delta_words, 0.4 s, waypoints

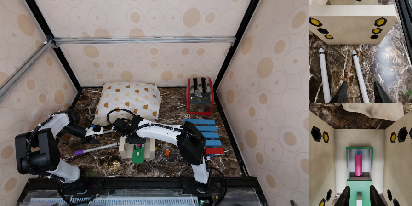R -90 754 369, 1 94 33, 100 -1 0, 33. L -307 754 367, 68 74 -1, -2 1 -100, 40. Camera 866, 0 76 64, 100 0 0

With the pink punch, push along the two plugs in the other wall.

R right 1 tipaway 0 close 1 L right 5 up 4 near 6 tipnear 1 tipright 2 close 1
